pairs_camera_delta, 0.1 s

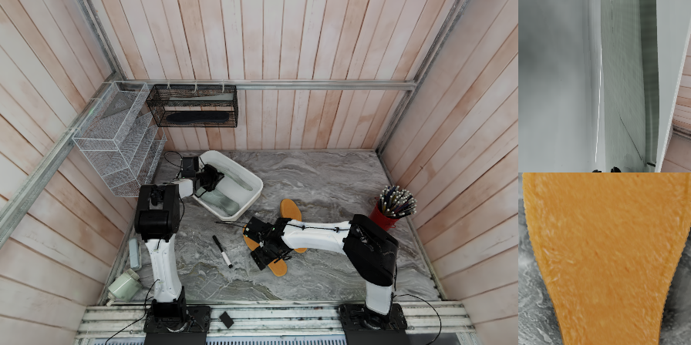R 35 299 868, -8 52 85, 80 -47 37, 87. L -167 12 1056, 54 -14 83, 33 -87 -36, 5. Camera 892, 0 -64 -77

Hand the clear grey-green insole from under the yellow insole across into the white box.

R: position x=-2 y=+9 z=+18 rotation rx=+0.2 ry=-0.5 rz=-0.2 grip=-1 | L: position x=-1 y=+13 z=+15 rotation rx=+1.1 ry=-0.1 rz=-0.1 grip=-5
